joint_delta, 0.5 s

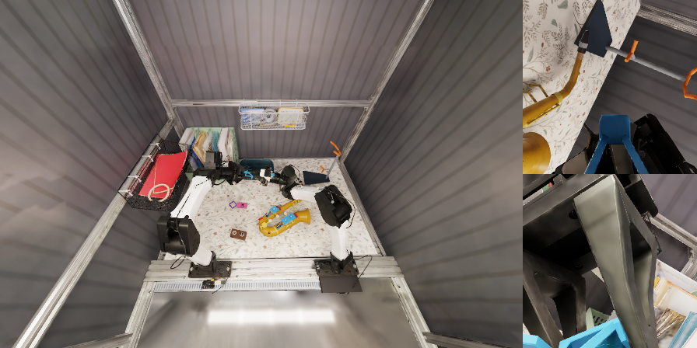R joints 33 119 75 60 -50 -19, 388 102 277, 12 98 18, 84 -20 51, 12. L joints -6 89 80 -35 47 -69, 389 133 283, 40 -79 -47, 44 -28 85, 31. Camera -125 54 897, 63 0 -77, -1 -100 -1

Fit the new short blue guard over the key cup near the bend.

R497497496513493507515 L497505509485512507469
